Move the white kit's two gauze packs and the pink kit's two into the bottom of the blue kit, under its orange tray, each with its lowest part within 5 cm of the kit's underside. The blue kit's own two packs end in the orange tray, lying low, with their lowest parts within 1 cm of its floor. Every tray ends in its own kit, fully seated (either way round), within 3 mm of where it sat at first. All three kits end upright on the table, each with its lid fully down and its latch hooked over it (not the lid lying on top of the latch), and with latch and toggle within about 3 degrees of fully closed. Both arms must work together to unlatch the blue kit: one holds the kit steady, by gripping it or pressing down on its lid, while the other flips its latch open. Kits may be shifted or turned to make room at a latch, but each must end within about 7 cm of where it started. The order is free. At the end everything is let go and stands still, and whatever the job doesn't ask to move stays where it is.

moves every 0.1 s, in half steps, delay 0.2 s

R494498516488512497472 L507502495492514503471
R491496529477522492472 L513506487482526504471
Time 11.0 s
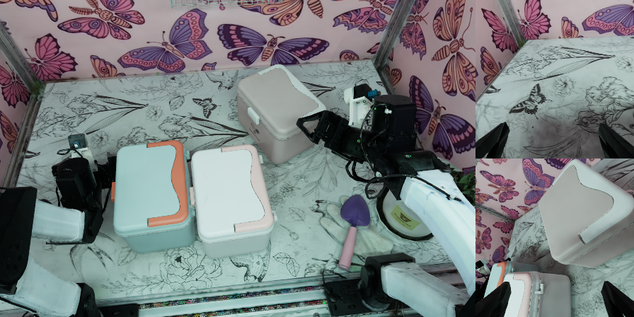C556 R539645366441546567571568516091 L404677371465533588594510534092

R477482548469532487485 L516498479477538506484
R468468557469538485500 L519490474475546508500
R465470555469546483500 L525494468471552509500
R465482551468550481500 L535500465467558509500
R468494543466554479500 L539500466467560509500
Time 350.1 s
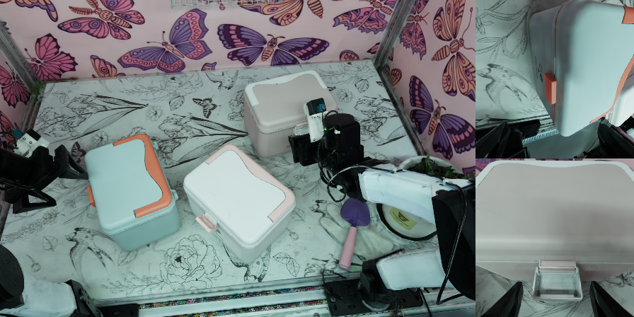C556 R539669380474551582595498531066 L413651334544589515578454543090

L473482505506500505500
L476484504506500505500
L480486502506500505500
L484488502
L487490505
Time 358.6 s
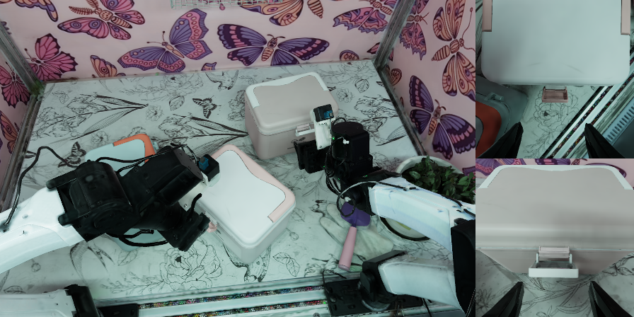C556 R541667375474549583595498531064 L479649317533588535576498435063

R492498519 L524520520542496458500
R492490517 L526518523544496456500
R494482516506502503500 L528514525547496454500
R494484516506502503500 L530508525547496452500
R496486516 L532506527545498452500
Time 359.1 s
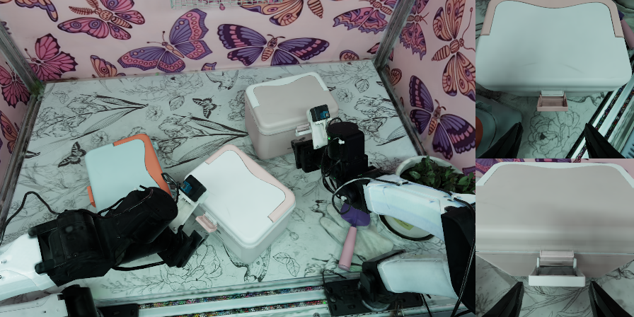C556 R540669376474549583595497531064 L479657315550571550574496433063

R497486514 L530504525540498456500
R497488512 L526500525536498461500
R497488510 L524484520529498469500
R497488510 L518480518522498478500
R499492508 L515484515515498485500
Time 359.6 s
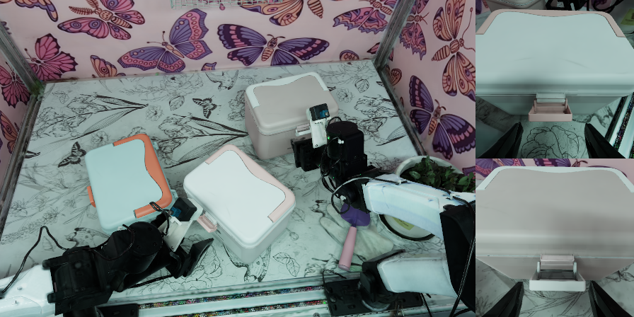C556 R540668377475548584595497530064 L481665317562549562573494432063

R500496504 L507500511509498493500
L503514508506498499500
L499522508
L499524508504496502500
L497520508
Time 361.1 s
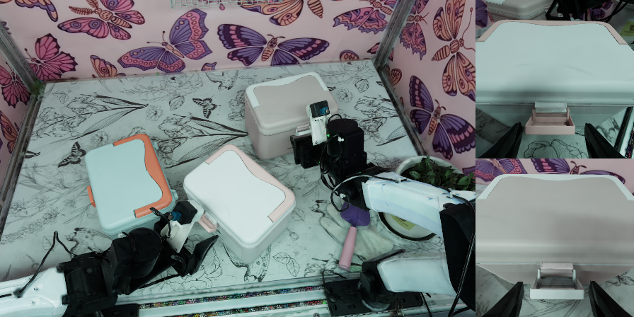C556 R539667378475546585595497530064 L482666319564540566573494432063

hold
hold
hold
R500502500498500500466 L500504500498500502468
R500502500498500500466 L500504500500500502468
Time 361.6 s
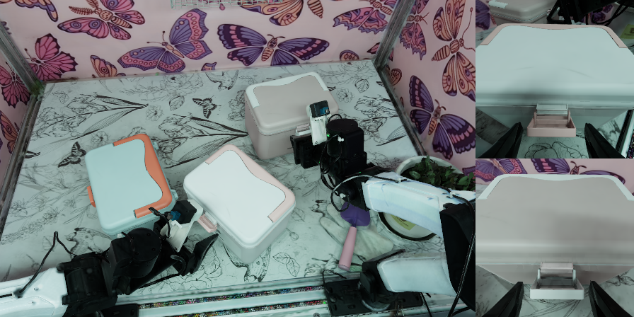C556 R539667378475546585595497530064 L482666319564539567574494433063

R500502500498500500482 L500502500500500502483
R498502500500500500489 L500502498500502500489
R498502500500500500489 L500502498498502500488
R500502500500500500489 L500502498498502500489
R503512490484500494490 L495510491489502513490
R506520482469500491490 L489516485477504526490
R508522477453500485490 L484512482466504537490
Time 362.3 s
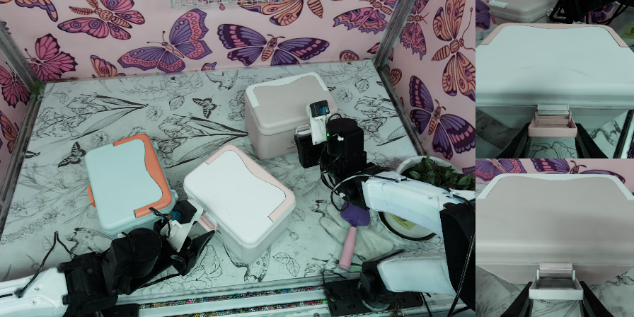C556 R539667378475547584595497530043 L482666320563539567574495433043

R511522469445500483490 L480508482460504542490
R511520465441498482490 L478504480455504546490
R512518461440498480490 L476502478453504548490
R512514463440498480490 L476502476453504548490
R511510465442498480490 L472502475453504548490
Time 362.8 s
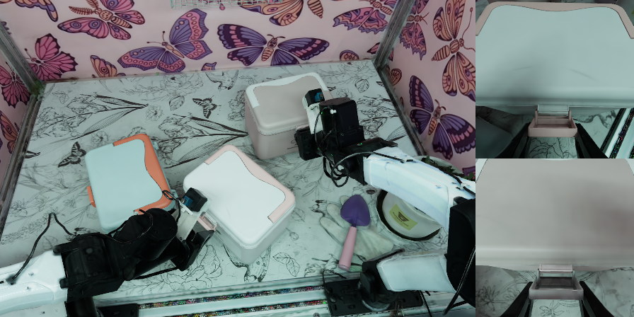C556 R539665378479568571595498530043 L482665319554562557575496434043

R511508465441498482490 L474500475453504546490
R513506467443498483490 L474498477453504546490
R513504467443498483490 L476496478456504544490
R513504467443498483490 L476494478456504544490
R513502465445498483490 L476494478456504542490
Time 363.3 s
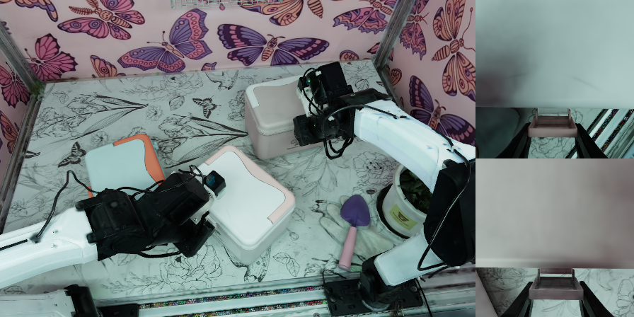C556 R539663378487588546595498530043 L482663319534586537576498435043

R513502465445496483490 L476494480456504542490
R511502465445496483490 L476494480456504542490
R511504465443498483490 L478494480456504542490
R508506475447498483490 L485496487458502538490
R506508484451498485490 L495498493463502535490
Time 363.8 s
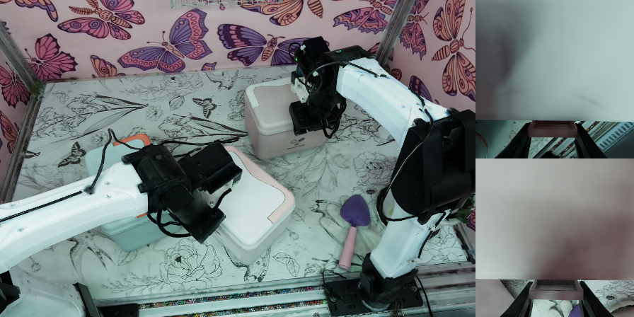C556 R539661379495598518595499531043 L483663320512598515576501435043

R502518496463498488490 L500506500469502527490
R500528504471498491490 L505514507478500520490
R502534504484498494490 L505518509489498509490
R501534506494498497490 L505520509496498502490
R498530516510498503490 L509522515505496494490
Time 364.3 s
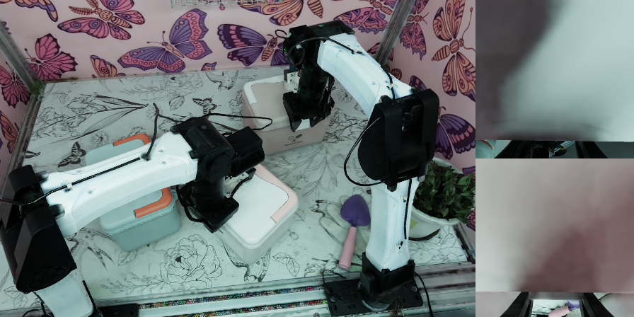C556 R537662383501600498595500531043 L485664321495600498575502434043

R493528529522498506490 L518526524513496485490
R496520526520498506490 L518526524513496485490
R496518520527498509490 L514522517520496480490
R499518514535498511490 L509520513527496472490
R501514506539498512490 L507516509531496469490
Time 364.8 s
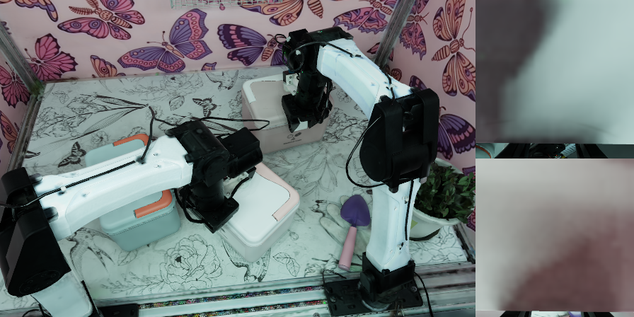C556 R537665385499600504595499531043 L486665322500600502575501433043

R502510502539498512490 L503510506529496469490
R502506500537498512490 L503504506527496472490
R502502498535498511490 L500502504525496474490
R505502492525498508490 L496502500518496482490
R505502486516498504490 L492502495511496487490
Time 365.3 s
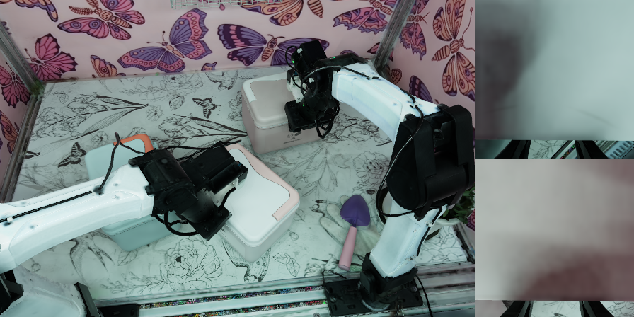C556 R537666385492595530595499531043 L486666323521595522574500433043

R508504481508500503490 L489502493507496493490
R508506475506500501490 L485504491505496494490
R511506469 L483504488502496496490
R511506469 L483504488
R511506473 L483504488498494502490
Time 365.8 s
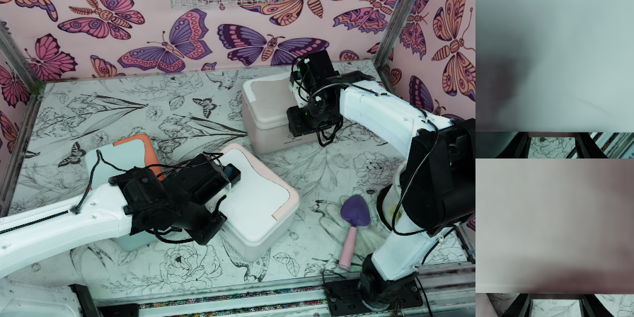C556 R537666385488590541595498531043 L486666323530590531574499433043

R508506477 L483504488496494504490
R508506479 L483504488496494504490
R510506479 L483504490496494504490
R510506479 L483504488496494504490
R508506479 L483504490496496504490
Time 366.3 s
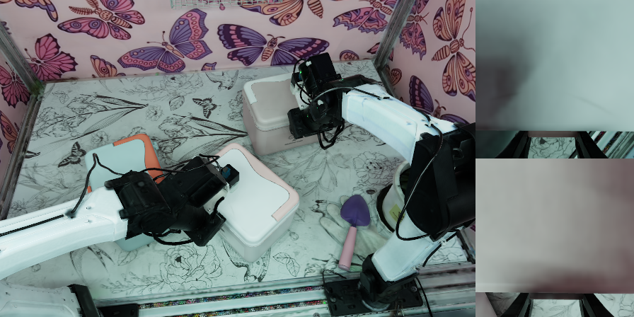C556 R537666384488590542595498531043 L486666323531589532574499433043

R506506482 L485504491496496504490
R505504488 L489504493496496504490
R505506492 L492504495
R503504492 L496504498
R503504494
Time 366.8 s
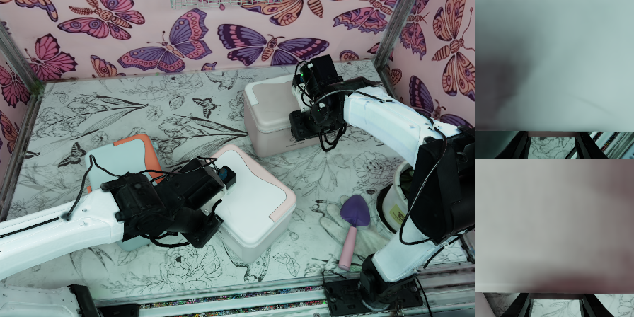C556 R538666382488590542595498531043 L485666322530590532575499434043

R503504494
R502504496
R502504496
R500504498
R500504498
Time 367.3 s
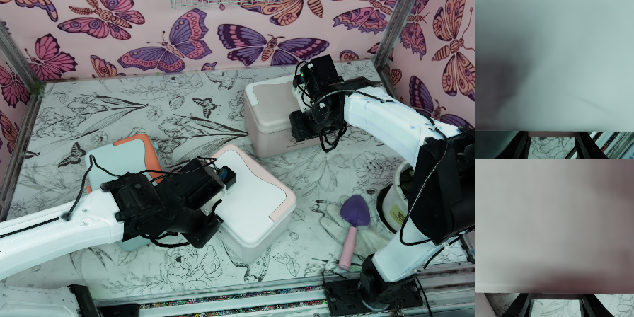C556 R538666382488590541595498531043 L485666322530590532575499434043

hold
hold
hold
R500502500500500500515 L498502498498502502515
R502502500500500500515 L500502500498502502515
R500502500500500500511 L502500500500502500511
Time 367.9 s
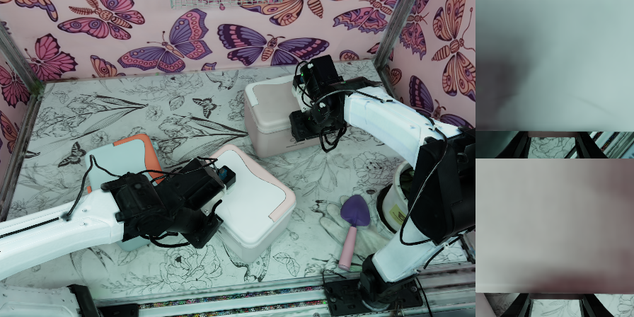C556 R538666382488591541595498531044 L484666322529590532576499435044

R495492514508500503500 L515490509507506495500
R492488519510498505500 L519486514509506491500
R494488520510500505500 L519486514509506491500
R501490494508494501500 L498488496509508495500
R507494467504490498500 L476492476506512501500
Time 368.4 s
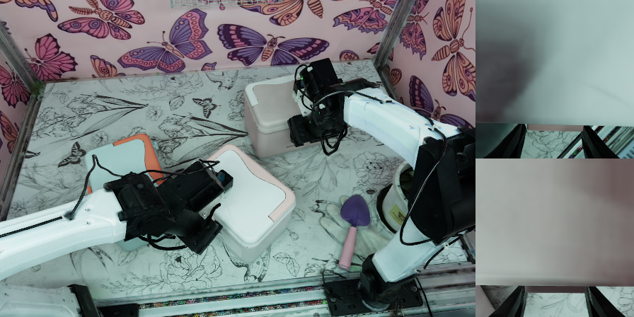C556 R539668380490592538595498531056 L482668320525592529577499436056

R510486463503480492500 L472486473507522507500
R506472476505472488500 L476482480509530513500
R503460494506462484500 L485476489512540517500
R500456498506456480500 L491466493514546519500
R498444504510450479500 L498454498518550518500
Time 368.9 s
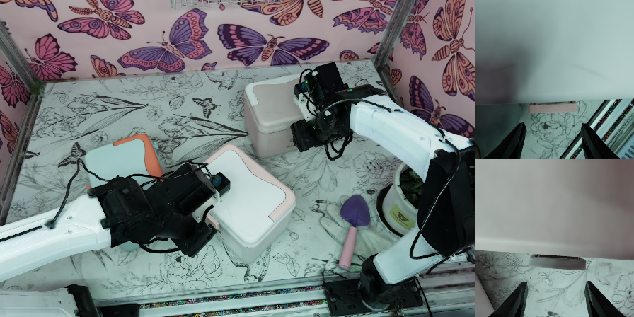C556 R541667376489591539592494539056 L480666318528591531570502429056

R495444506512448479500 L500452500521552516500
R498452504510446477500 L498462500522554518500
R498458504510446477500 L498472502522554520500
R496466504510446475532 L498478504522554522532
R495472506510446475532 L499480506524552520532
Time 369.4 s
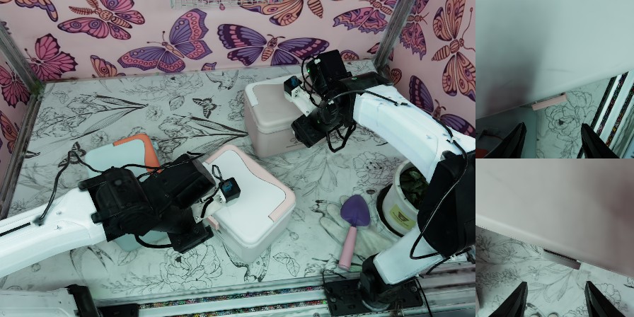C556 R540659377488590541576481562056 L481659318530590531546515412056

R495478506510446475517 L501486506524552522518
R495480510510446475500 L501492506522552522500
R493486509508446475500 L505492509522554522500
R493488511508446475500 L505494511522554522500
R493496511506446474500 L505496511522552520500
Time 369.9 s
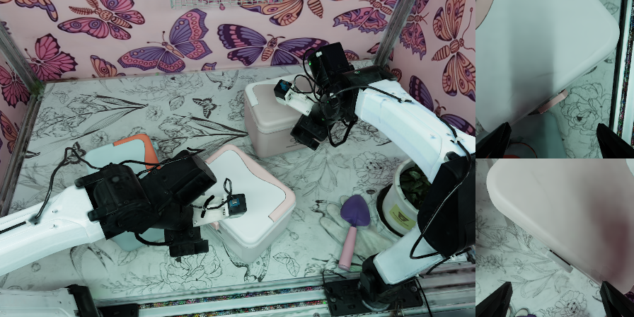C556 R540656379488589543550468581088 L482656318531589532515529405088

R493500511506446474500 L505496513522552520500
R493502513506446474500 L507496513522552518500
R493500515508446475500 L511496515524552518500
R492498517508446475500 L515496515525552516500
R492498519510446475500 L514496517525552516500
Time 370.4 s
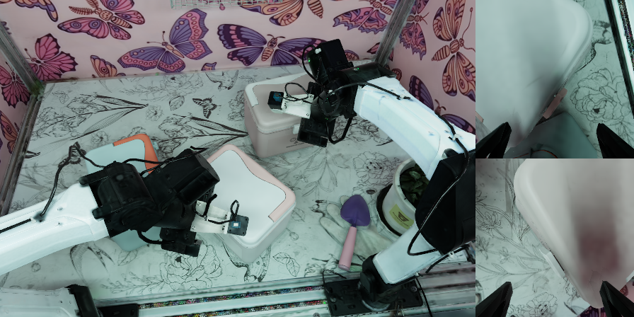C556 R540655380487589544517459589088 L482657318531590531481538410088

R490498525510448477500 L518496520525550514500
R489500527512450479500 L522498522525546512500
R487510529510460483500 L522508524519538510500
R487522529505466486500 L520522526515528509500
R485526535503478492500 L521526530509518509500
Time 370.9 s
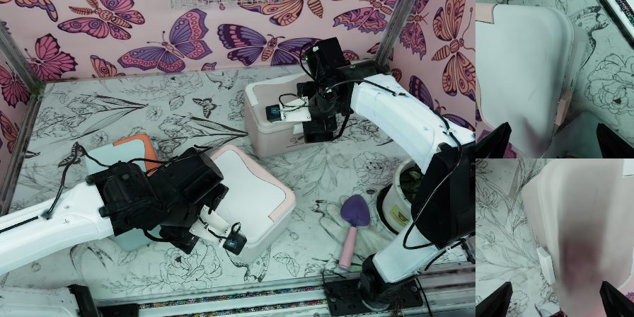C556 R539656383486589544483454587088 L484657320533589532451545425088

R484526541500486496500 L521530534505508507500
R486518537500492500500 L515526530504504504500
R487508533 L512516523
R492510521 L509510515
R493514513 L505514511
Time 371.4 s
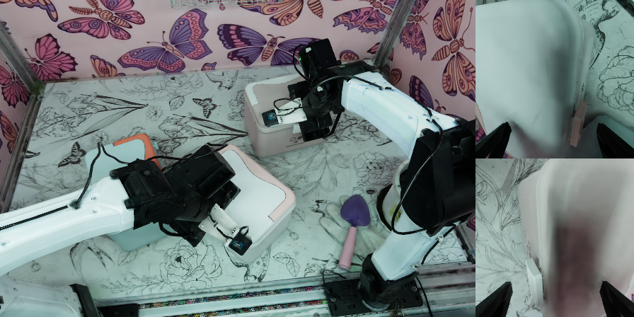C556 R538661388486589544471454584088 L488662324532589533442546432088

R495518508 L499522508
R498524504 L493528505498498504500
R498524502496500502482 L492524503498498504482
R498522498494500499482 L494518503498498504482
R501526494490500499490 L492520501497498506489
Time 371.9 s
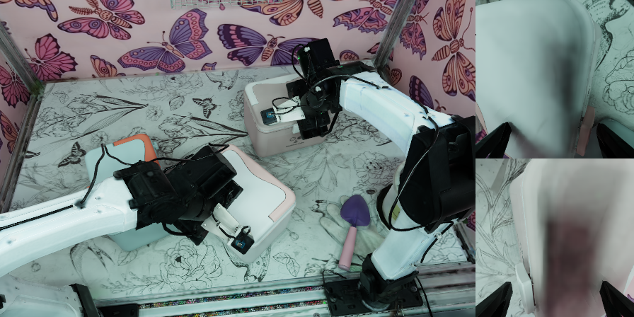C556 R537661391485587546471451582084 L489663326534588534442548434085

R503528488488498499500 L488522499495498508500
R503528488488498499500 L488522499495498508500
R503528488488498499500 L488522499495498508500
R501528488488500499500 L488522499495498508507
R501528488488500499500 L488522499495498506500
R503526490488500499500 L488522499495498508500
R503528490488498499500 L488522499495498508500
R504520484486498497519 L482514494495498510518
R506512478484500496519 L477508490493498513518
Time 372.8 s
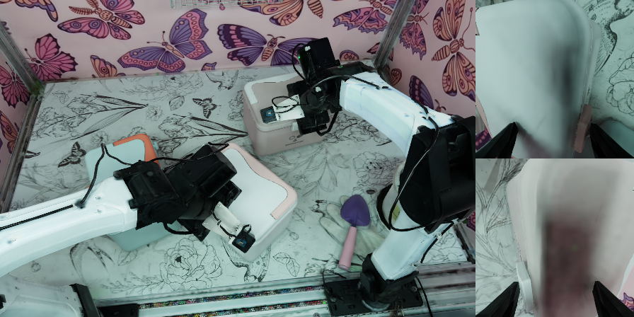C556 R536660392485586548472450582073 L490663326535587535443549434074

R509496467484500496511 L466492481491496513511
R512478459486500497500 L456474472493496511500
R520456436488500499500 L444452456495496510500
R526434418492500499500 L435432444498496504500
R524420416500500502500 L445418447502498496500
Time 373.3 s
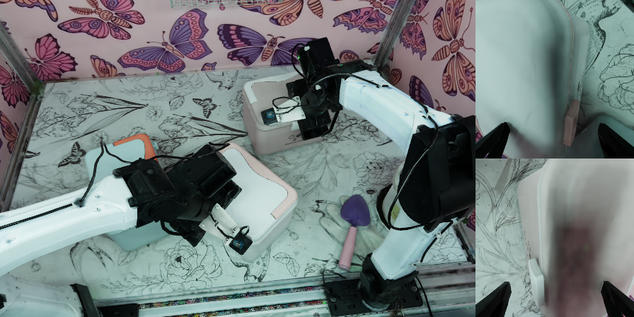C556 R537661389486589543470455584091 L487663324530590531441543432091

R519416427506500505500 L458414452507500491500
R511448451 L475440469505500492500
R507476473 L486466483
R501492486 L493482493
R499494490 L496484496
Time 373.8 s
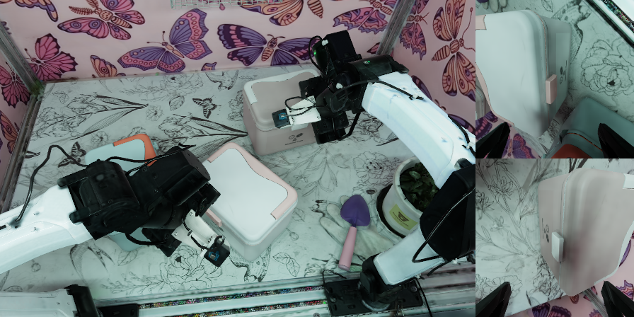C556 R542649378487589544470454584091 L479651316532589532441545433091

R497492492 L498484496
R497492494 L500482496
R498492496 L500482498
R496492496 L500484498
R498492498 L500490500
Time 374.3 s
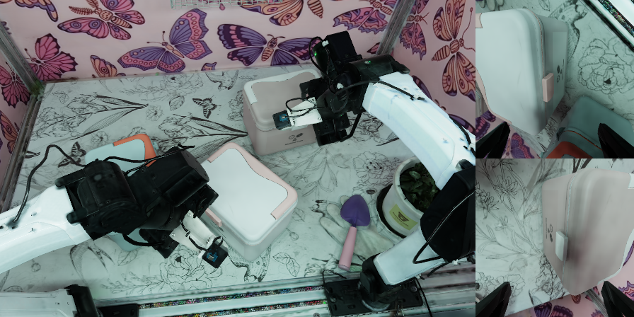C556 R542649377487590543470455584091 L478651316531590532441544432091

R498492498
R498494498
hold
hold
hold
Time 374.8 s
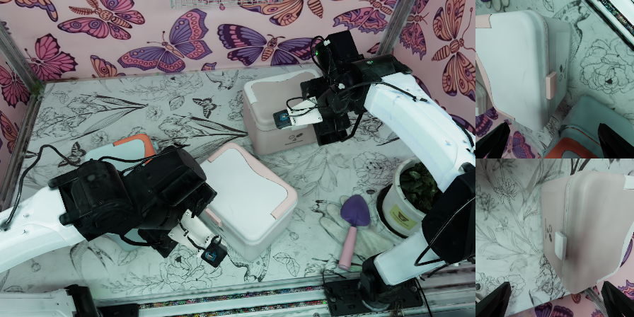C556 R542648376486589543471455584091 L478649316532589533443546432091

hold
hold
hold
hold
hold
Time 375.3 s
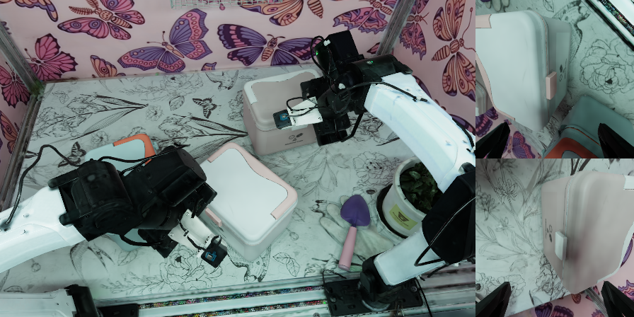C556 R542648376486589543471455584091 L478649316532589533443546432091

hold
hold
hold
hold
hold
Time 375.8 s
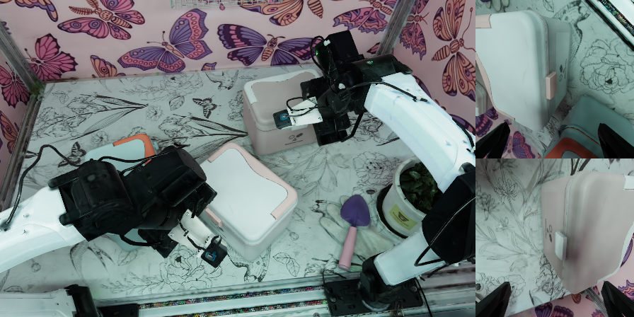C556 R542648376486589543471455584091 L478649316532589533443546432091

hold
hold
hold
hold
hold
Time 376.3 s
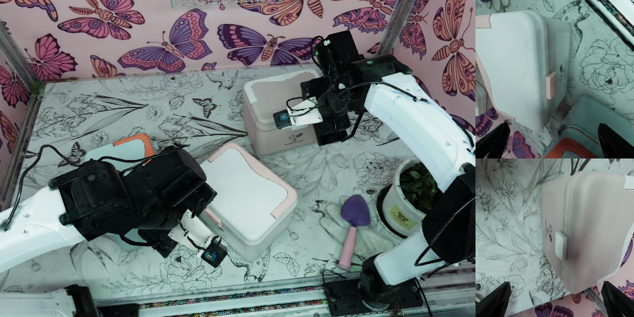C556 R542648376486589543471455584091 L478649316532589533443546432091

done
